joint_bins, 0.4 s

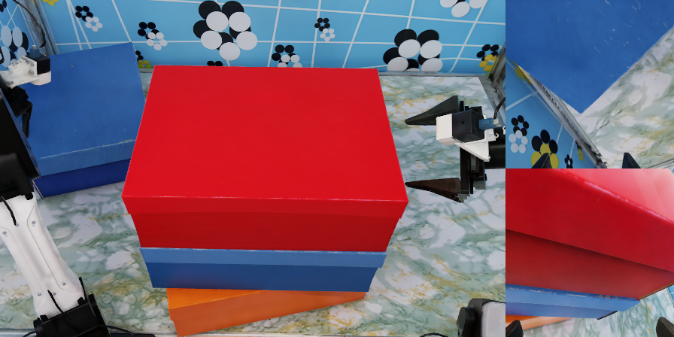R joints -11 64 66 -80 -68 -107, 203 -186 288, 25 89 -38, 89 -6 45, 90. L joints 29 109 113 -90 3 59, 321 476 206, 8 0 -100, -49 -87 -4, 49. Camera -262 38 791, 65 2 -76, 2 -100 0

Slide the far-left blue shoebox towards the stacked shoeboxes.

128 128 128 128 128 128 244 124 161 145 144 96 208 132
